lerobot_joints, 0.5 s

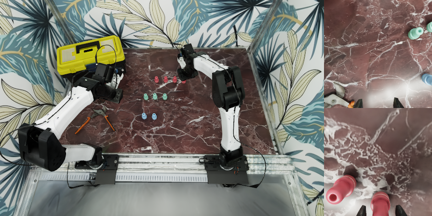R joints 20 126 99 -43 -1 -1, 474 -128 43, 30 13 -94, 36 -93 -1, 31. L joints -18 72 57 -48 -1 0, 286 210 146, 40 -13 -91, -32 -95 -1, 31. Camera -159 -24 879, 46 2 -89, 1 -100 -2
{"right_j1.pos": 19.7, "right_j2.pos": 125.9, "right_j3.pos": 98.9, "right_j4.pos": -43.2, "right_j5.pos": -1.1, "right_j6.pos": -1.0, "right_grip.pos": 34, "left_j1.pos": -18.0, "left_j2.pos": 72.2, "left_j3.pos": 56.8, "left_j4.pos": -48.2, "left_j5.pos": -0.5, "left_j6.pos": 0.1, "left_grip.pos": 34}

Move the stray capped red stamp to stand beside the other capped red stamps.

{"right_j1.pos": 18.0, "right_j2.pos": 108.9, "right_j3.pos": 88.2, "right_j4.pos": -45.2, "right_j5.pos": 0.7, "right_j6.pos": 1.5, "right_grip.pos": 35, "left_j1.pos": -18.0, "left_j2.pos": 72.2, "left_j3.pos": 56.8, "left_j4.pos": -48.2, "left_j5.pos": -0.5, "left_j6.pos": 0.1, "left_grip.pos": 35}
